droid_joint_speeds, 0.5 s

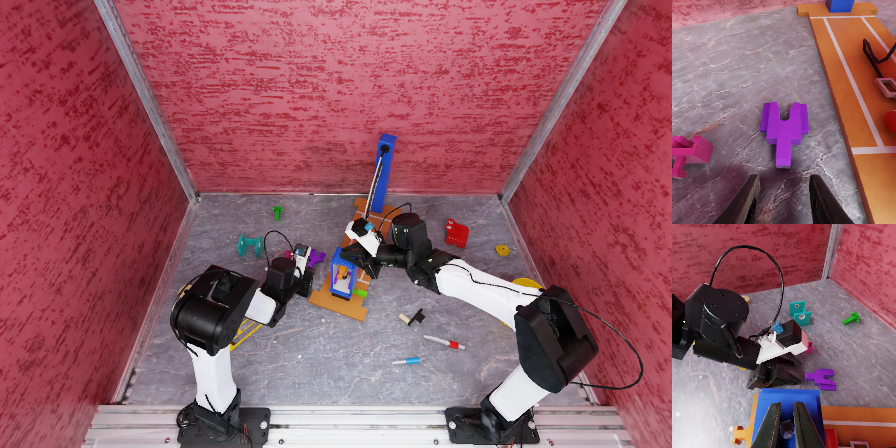R joints 32 95 62 5 -35 -16, 347 28 204, 31 87 -39, 94 -34 1, 8. L joints -21 108 34 44 3 1, 407 143 31, 79 -35 -50, -41 -91 0, 35. Camera -127 61 893, 64 -1 -77, 0 -100 1

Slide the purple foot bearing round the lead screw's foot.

[0.00, 0.00, 0.00, 0.00, 0.00, 0.00, 1.00, -0.01, 0.13, 0.11, 0.02, 0.01, 0.01, 0.59]
